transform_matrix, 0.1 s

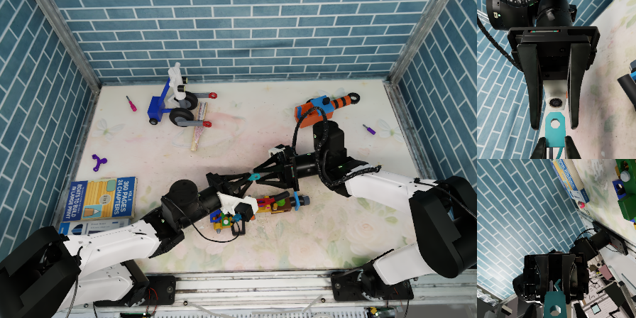R 238 -20 185, -13 98 -14, -50 -19 -85, 29. L 229 11 182, 54 -83 -13, -49 -19 -85, 16. Camera -100 31 833, 51 0 -86, -2 -100 -1
right matrix: 0.857 -0.497 -0.134 0.238 0.043 -0.190 0.981 -0.020 -0.513 -0.847 -0.142 0.185; gripper: 0.029
left matrix: -0.678 -0.494 0.544 0.229 -0.525 -0.192 -0.829 0.011 0.514 -0.848 -0.129 0.182; gripper: 0.016

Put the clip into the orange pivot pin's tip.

right matrix: 0.861 -0.491 -0.134 0.237 0.045 -0.190 0.981 -0.020 -0.507 -0.850 -0.142 0.185; gripper: 0.003
left matrix: -0.678 -0.495 0.543 0.229 -0.525 -0.191 -0.829 0.011 0.514 -0.848 -0.131 0.182; gripper: 0.003
